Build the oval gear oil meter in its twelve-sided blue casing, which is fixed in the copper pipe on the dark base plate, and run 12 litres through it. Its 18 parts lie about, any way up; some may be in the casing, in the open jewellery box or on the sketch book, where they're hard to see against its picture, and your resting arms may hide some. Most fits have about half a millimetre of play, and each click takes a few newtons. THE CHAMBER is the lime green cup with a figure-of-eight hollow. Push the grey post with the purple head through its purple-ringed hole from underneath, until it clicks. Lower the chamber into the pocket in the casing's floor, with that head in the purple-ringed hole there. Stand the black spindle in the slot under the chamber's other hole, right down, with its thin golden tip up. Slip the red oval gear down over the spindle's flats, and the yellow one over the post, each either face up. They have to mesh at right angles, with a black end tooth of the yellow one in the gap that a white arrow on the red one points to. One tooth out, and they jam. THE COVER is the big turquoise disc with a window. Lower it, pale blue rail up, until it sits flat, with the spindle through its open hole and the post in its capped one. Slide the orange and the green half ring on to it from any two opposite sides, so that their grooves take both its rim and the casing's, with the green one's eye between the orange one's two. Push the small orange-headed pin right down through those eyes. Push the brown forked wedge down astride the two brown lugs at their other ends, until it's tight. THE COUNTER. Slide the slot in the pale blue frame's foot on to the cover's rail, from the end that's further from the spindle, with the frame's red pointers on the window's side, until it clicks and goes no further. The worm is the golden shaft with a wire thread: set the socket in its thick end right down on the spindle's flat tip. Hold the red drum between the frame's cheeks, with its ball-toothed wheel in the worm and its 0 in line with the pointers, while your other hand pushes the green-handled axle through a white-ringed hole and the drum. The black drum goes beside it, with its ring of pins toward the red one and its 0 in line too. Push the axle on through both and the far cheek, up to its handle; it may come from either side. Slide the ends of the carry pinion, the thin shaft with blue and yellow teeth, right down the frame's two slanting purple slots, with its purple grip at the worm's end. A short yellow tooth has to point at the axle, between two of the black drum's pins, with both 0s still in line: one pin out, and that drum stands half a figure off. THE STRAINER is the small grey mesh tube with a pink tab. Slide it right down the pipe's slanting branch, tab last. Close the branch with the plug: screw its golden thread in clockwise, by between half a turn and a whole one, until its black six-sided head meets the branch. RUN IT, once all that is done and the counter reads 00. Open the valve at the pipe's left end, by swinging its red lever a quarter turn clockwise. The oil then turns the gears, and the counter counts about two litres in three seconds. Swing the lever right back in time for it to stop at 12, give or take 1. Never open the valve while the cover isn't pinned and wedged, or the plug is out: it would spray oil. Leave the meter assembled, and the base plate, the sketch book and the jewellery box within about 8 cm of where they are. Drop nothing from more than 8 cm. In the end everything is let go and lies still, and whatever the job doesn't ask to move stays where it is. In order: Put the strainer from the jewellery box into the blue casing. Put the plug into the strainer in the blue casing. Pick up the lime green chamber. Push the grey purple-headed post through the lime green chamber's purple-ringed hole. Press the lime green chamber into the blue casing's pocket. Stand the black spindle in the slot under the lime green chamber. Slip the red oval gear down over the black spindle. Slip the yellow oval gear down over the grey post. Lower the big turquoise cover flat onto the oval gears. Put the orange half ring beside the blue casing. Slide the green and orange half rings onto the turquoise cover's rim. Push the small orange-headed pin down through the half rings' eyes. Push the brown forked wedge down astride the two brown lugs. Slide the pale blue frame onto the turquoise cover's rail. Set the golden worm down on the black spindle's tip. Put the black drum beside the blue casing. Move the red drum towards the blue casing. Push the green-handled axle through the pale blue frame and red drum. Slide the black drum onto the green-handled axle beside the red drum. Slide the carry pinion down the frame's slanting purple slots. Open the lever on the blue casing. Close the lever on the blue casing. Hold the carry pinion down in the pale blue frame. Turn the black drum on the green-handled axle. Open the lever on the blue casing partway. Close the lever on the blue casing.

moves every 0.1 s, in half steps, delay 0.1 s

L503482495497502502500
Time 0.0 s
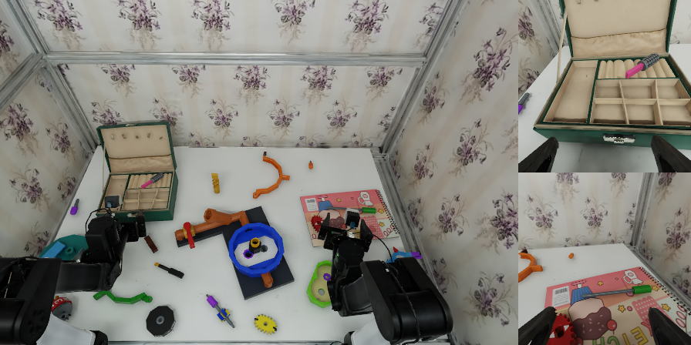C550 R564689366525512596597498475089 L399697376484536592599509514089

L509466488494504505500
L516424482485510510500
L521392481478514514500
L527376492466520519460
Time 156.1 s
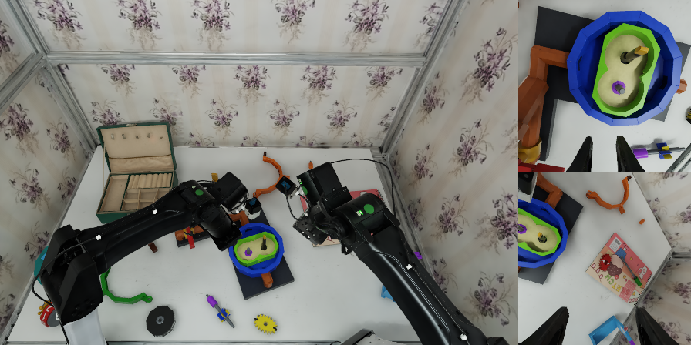C550 R533653348502582557565456562064 L481687348523596515556500417021

R529508543472514509500 L458480508510482497500
R532518544470516511500 L476484509509488498500
R526516540474514513500 L488488507507494499500
R528530542474518513500 L487492505506494501500
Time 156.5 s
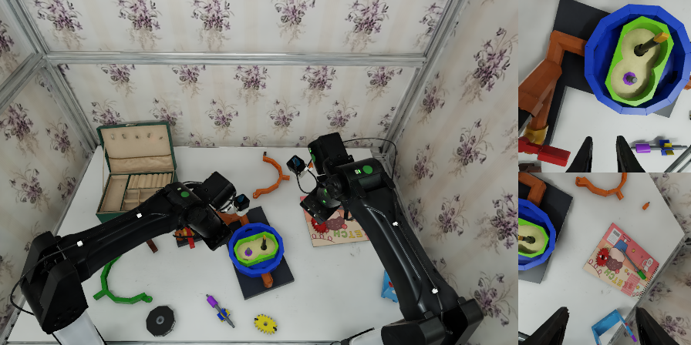C550 R539654357504590544573467560064 L476686348524595519562501421021

R524542540473518511500 L485492504506496501500
R521542537476518511500 L485492504506496501500
R520554538476520511500 L487492503506496501500
R520562532477522513500 L491490505
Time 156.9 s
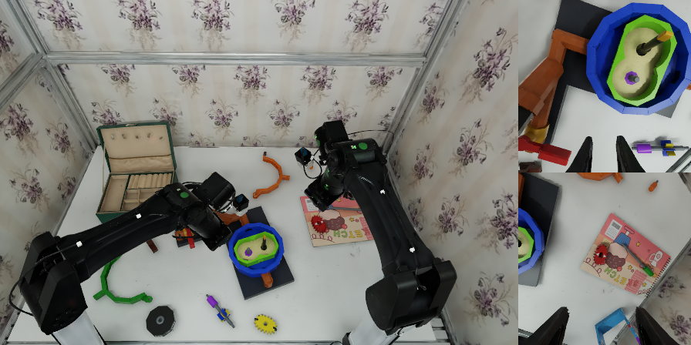C550 R544661365506595531579477557064 L475686348523595520562502422021

R517562535478524514500 L495492504
R515570532480524513500
R511574530481524512500
R508576527481524512500
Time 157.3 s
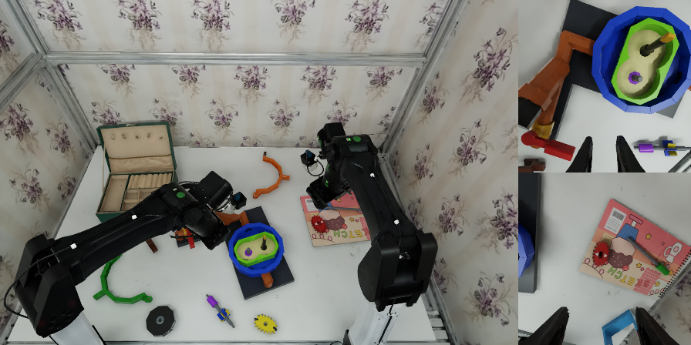C550 R548673370505598518585486551064 L474684349523595523563503423021

R507584522481522512500
R505588516483522511500
R504580512485520510500
R502566509487518510500
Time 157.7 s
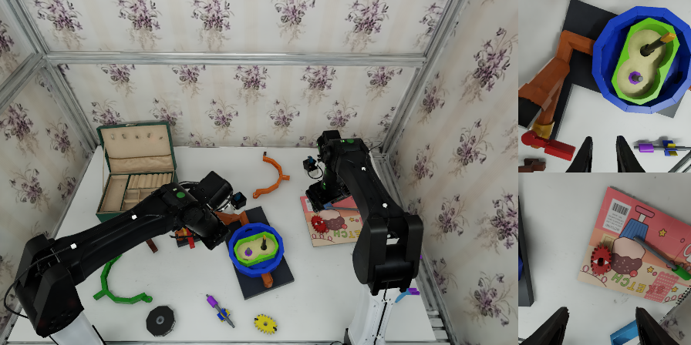C550 R549685372504600508590493544064 L474684349523595523563503423021

R500552510492514509500
R501546504492512509500
R498540501492512506500
R500536500492510506500
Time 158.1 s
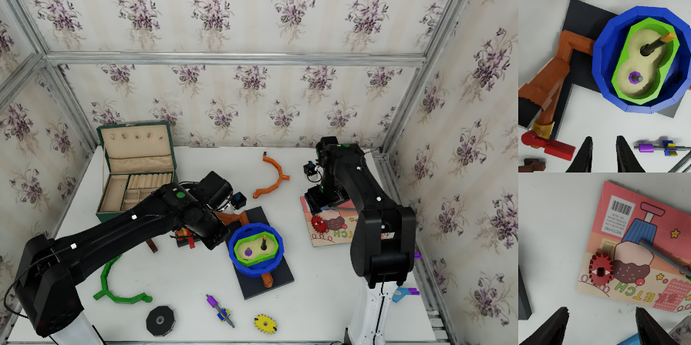C550 R549692374503600505592496540064 L474684349523595523563503423021

R500534500492510506500
R500532497492508506500
R500532497492508506500
R502532496492508506500
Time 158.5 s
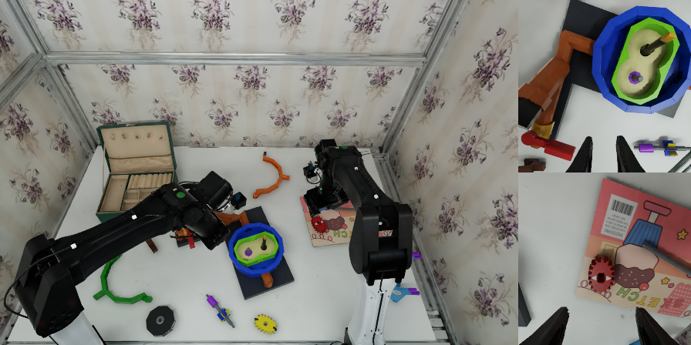C550 R549696375502600503593497538064 L474684349523595523563503423021

R502526496492508506500
R502522496492508506500
R501516494494506505500
R499514496494506505500
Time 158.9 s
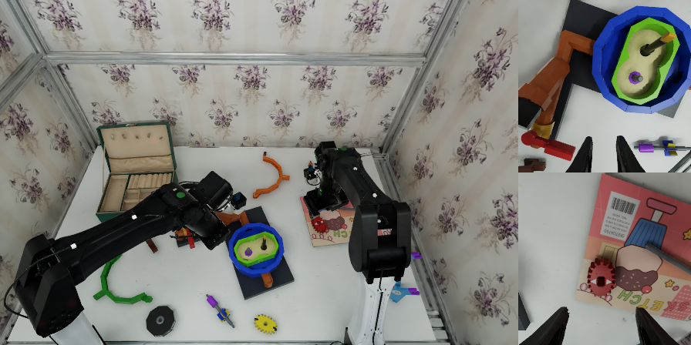C550 R549698375502600502593498537064 L474684349523595523563503423021

R499512496494506505500
R501512494494506505500
R501510494495504504500
R502504496
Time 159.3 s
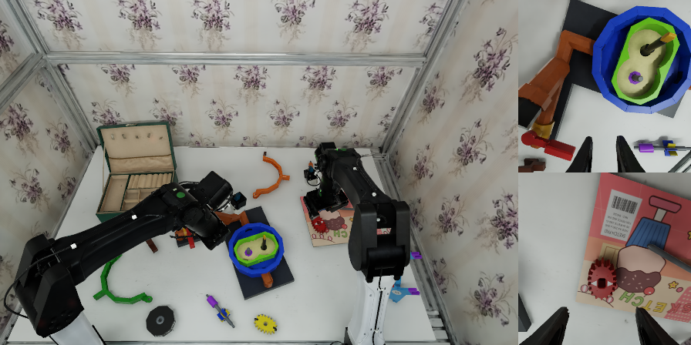C550 R549699375500600501594499535064 L474684349523595523563503423021

R499502496
R499502496
R499502496
hold
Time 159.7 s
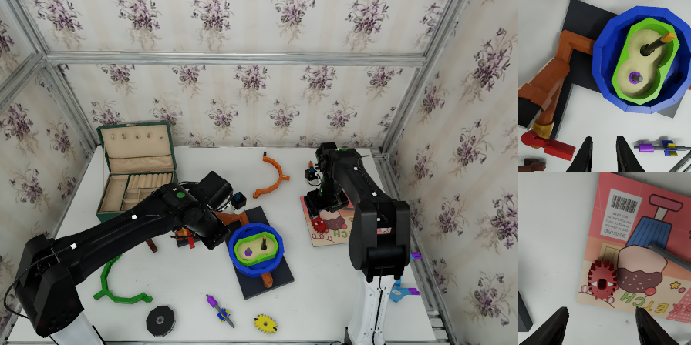C550 R549699375499600500594500534064 L474684349523595523563503423021

hold
R500520497
R500536497
R501544502
R500540510
R500530516507500499500
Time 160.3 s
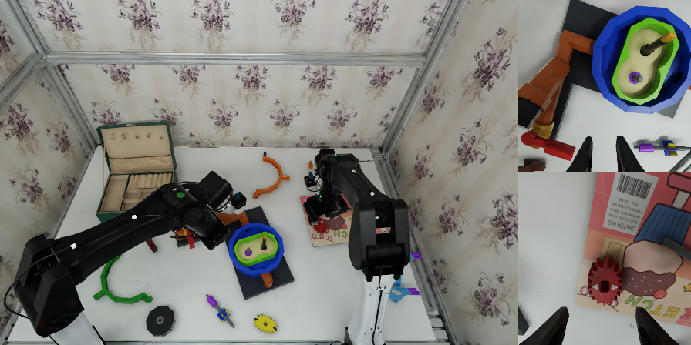C550 R549705372500600496594501534064 L474684349523595523563503423021

R499522518507500499500
R500518516507500499500
R500516516507500499500
R499518511
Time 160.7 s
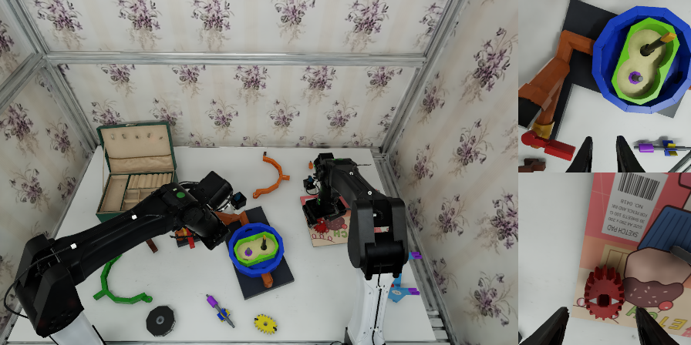C550 R549709372500600497594501534064 L474684349523595523563503423022

R500516513
R500518513
R500512513
R499506511
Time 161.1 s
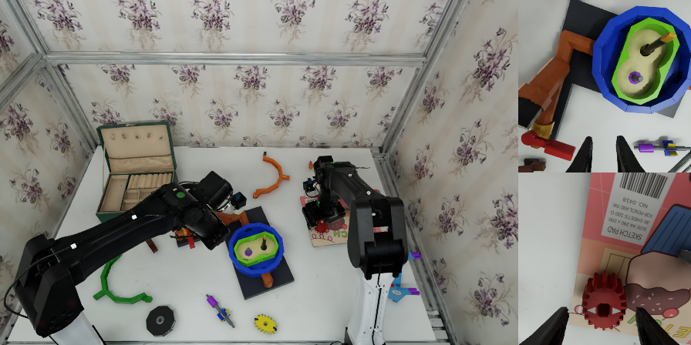C550 R549711372500600498594501534064 L474684349523595523563503423022

R499502511
R500500510
R500500510
R502500509
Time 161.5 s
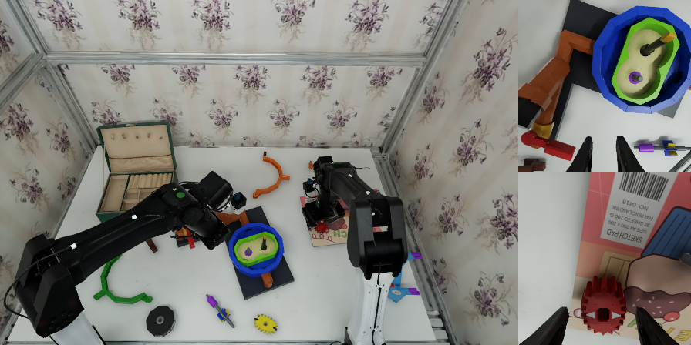C550 R549712373500600498594501534064 L474684349523595523563503423022

R501500507
R501500504
hold
hold
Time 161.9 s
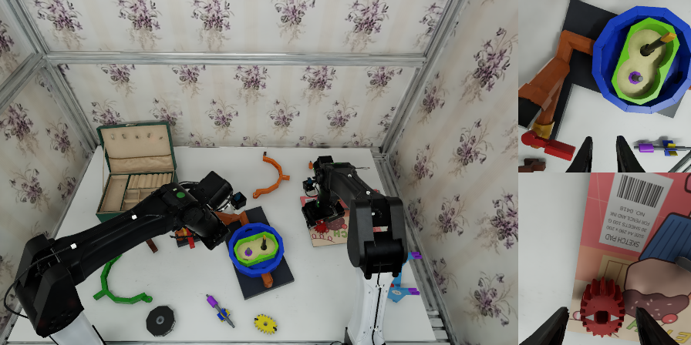C550 R549712374500600500594500534064 L474684349523595523563503423022

hold
R500500500499500498474
R500500500499500498474
R503500500500500500486
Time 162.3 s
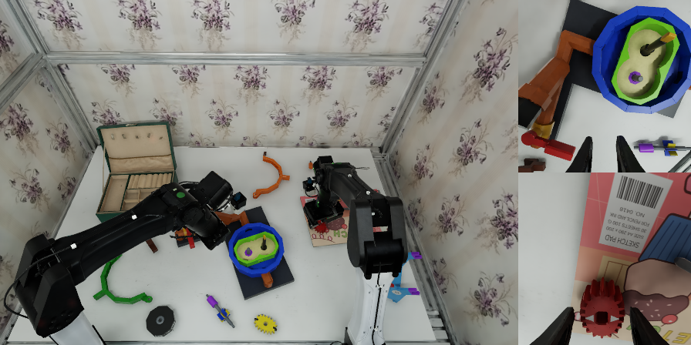C550 R549712374500600500594500534046 L474684349523595523563503423022

hold
hold
hold
R500500500500500500460
R500500500500500500460
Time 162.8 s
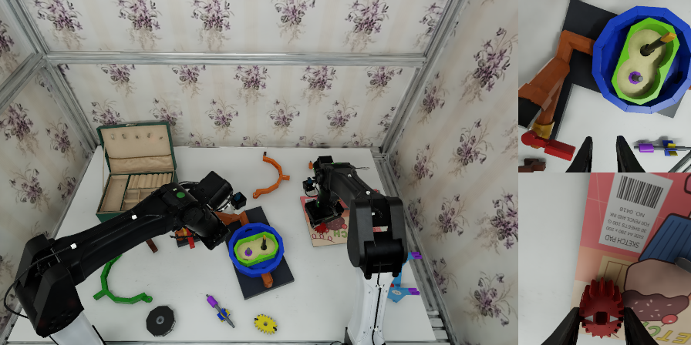C550 R549712374500600500594500534040 L474684349523595523563503423022

R500500500500500500461
R500500500500500500461
R500500500500500500461
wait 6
R499480498 L478498504500492500500
R499460496 L455496510502484499500
R486436488 L431490516503476498500
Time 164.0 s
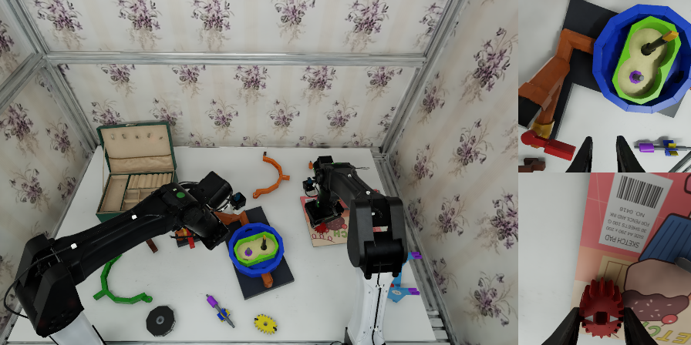C550 R549712373500600499594501534039 L473685349522595522564503424022

R472414487 L422476520506472495500
R462398481 L424466524509470493500
R466410483 L451472518509478493500
R456412476 L448480515508478494500
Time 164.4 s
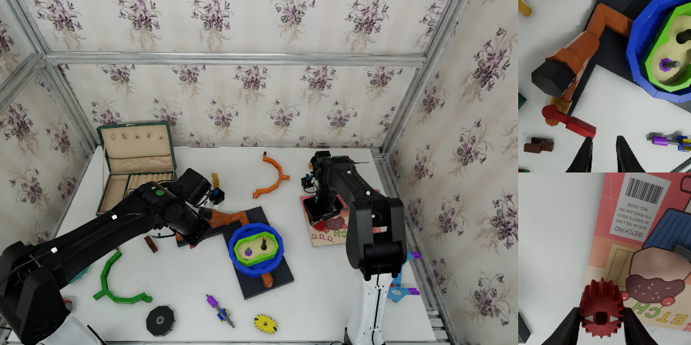C550 R546705372500600497594501534039 L460684352519595525575503433022

R451420470 L444482516508476497500
R439416464501502502490 L426480520508472497500
R451428473 L447476516508478497500
R451428470506502501490 L454478513508482497500
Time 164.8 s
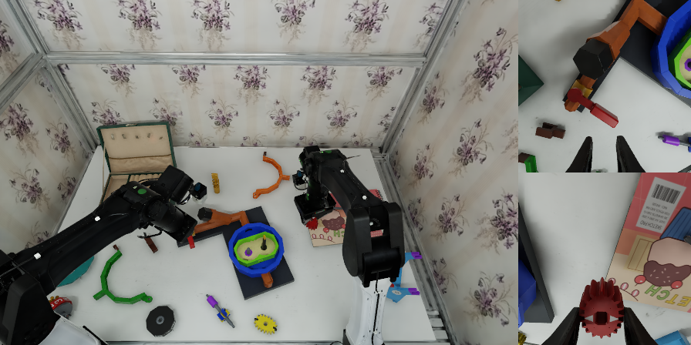C550 R539697369500600497594501535039 L451684354516594529582503443022

R446430464504504502490 L457482511508482497500
R432424459507504502490 L446484512505480496500
R445432469507504502490 L459484512506484498500
R447436468507504502490 L481484508506492498500
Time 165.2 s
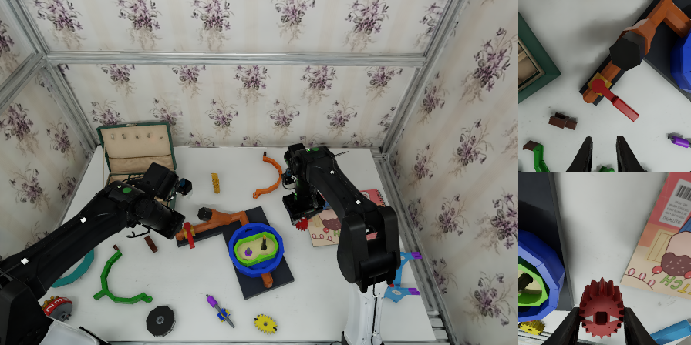C550 R530691364501600496593500536039 L443682356514594531587503451022

R443438466505506503490 L497488500506498498500
R430438459505506503490 L500488500
R444446465505504503490 L502488499
R446454464505504503490 L503486500
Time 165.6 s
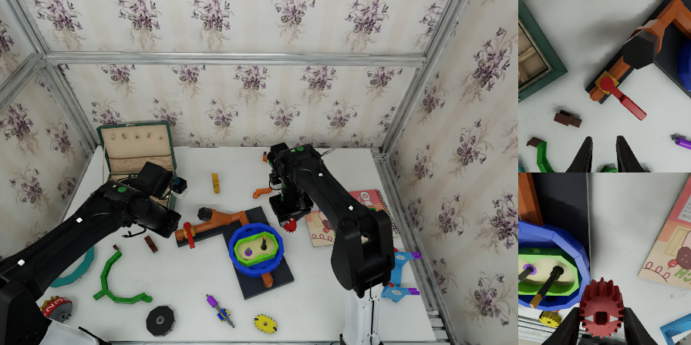C550 R520686360502600496593500536039 L441682356513594532588503453022

R450460465505506503490 L501488502
R447460468507506505490 L501492502
R447462471508504507490
R457464475507504505490
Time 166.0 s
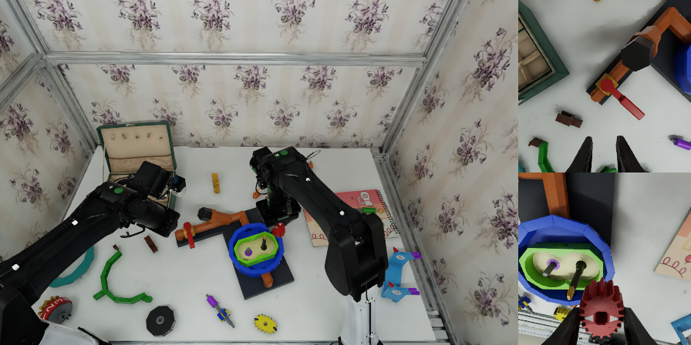C550 R512685355502600496594499535039 L441680356514593534588504454022

R471474482507504505490
R477480487507504505490
R481488489507504505490
R483492491507502505490
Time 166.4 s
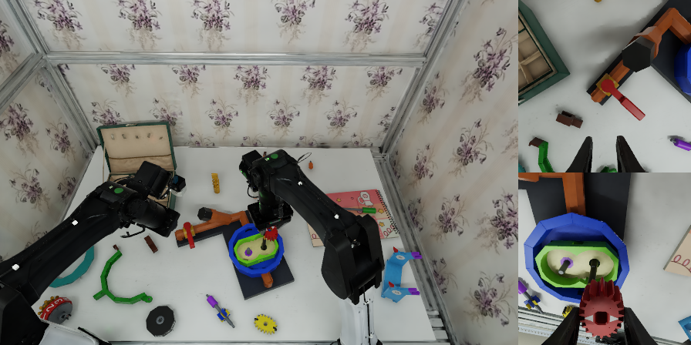C550 R508684353502600496594499534039 L441680356514593534589504454022

R484494492507502505490
R482494494508500507490
R483492495508500507490
R486488495508500507490
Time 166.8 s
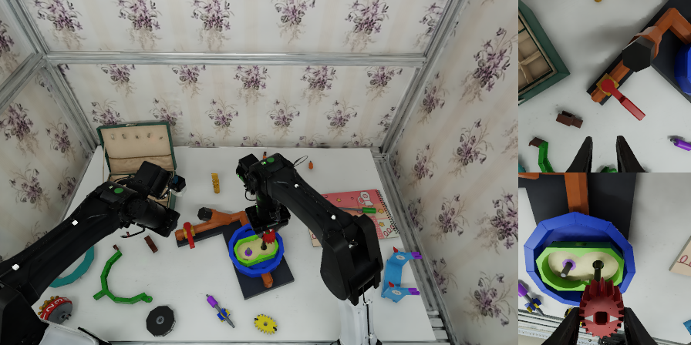C550 R506687352503600496594499534039 L441680356514593534589504454022

R489484496507500505490
R492484496505500506490
R493484495505500506490
R493484495505500506490
R493484495504500505490
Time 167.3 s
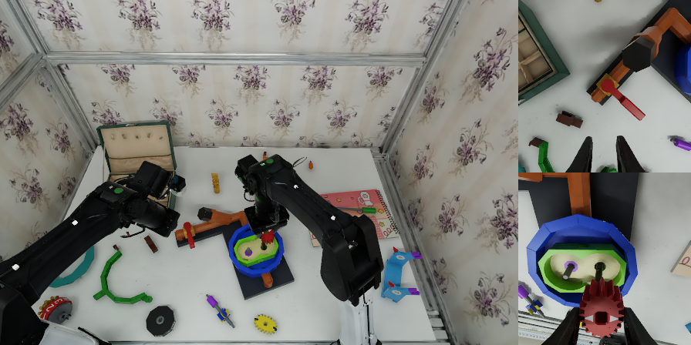C550 R506687352502600497594499533039 L441680356514593534589504454022

R493484495504500505490
R492486496
R496488498
R497492500
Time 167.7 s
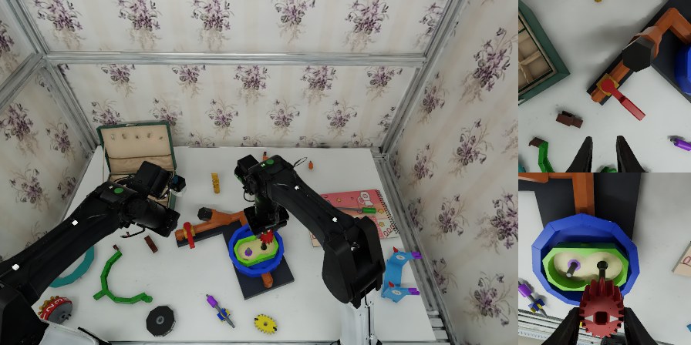C550 R505686351500600499594500533039 L441680356514593534589504454022

hold
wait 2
R500508500
R500514500
R500514500
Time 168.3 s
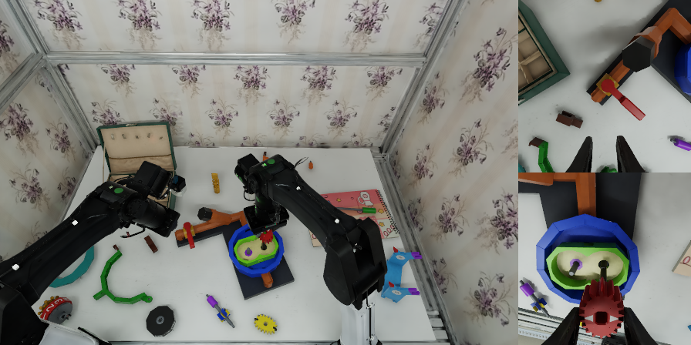C550 R505685351500600499594501533039 L441680356514593534589504454022

R500510500
R498504501
hold
hold
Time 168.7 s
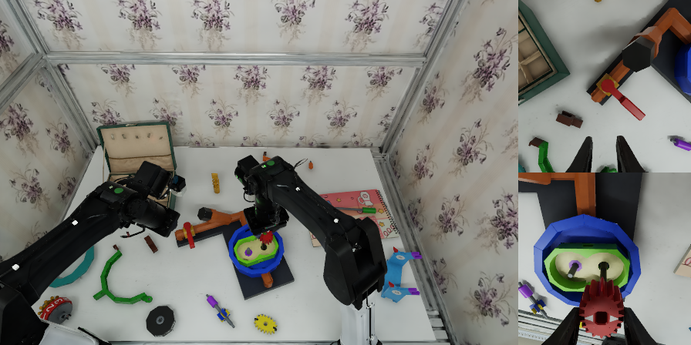C550 R505686351500600499594501533039 L441680356514593534589504454022

hold
R501504502
R502504503
R502506503
R502506503
R504508502
R502508503
R502508503
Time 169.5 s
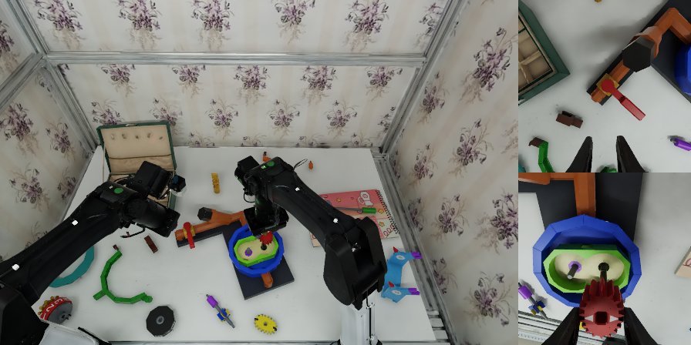C550 R505687351500600499594500533039 L441680356514593534589504454022

R502508503
R502514503
R502518503
R502516503
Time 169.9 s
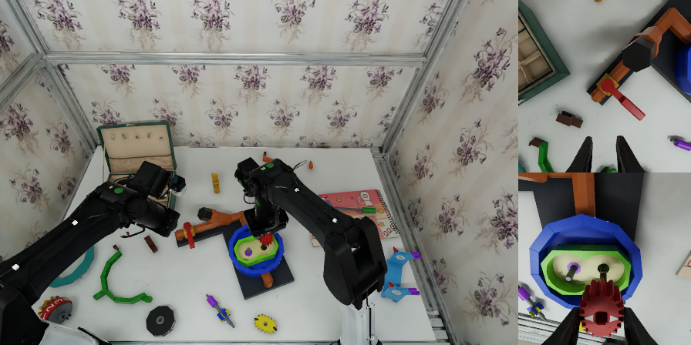C550 R505689351500600499594500533039 L441680356514593534589504454022

R501516504
R501516504
R501516504
R501516504
